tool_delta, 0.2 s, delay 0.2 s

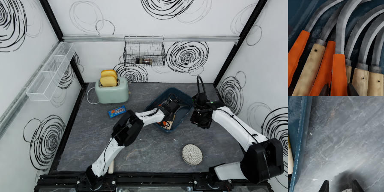R 326 724 412, 13 96 25, 87 1 -49, 31. L 167 834 545, 18 79 58, 96 -1 -28, 24. Camera 872, 1 76 65, 100 -1 0

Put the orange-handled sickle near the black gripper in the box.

R500500500500500500501 L514497473502492502515
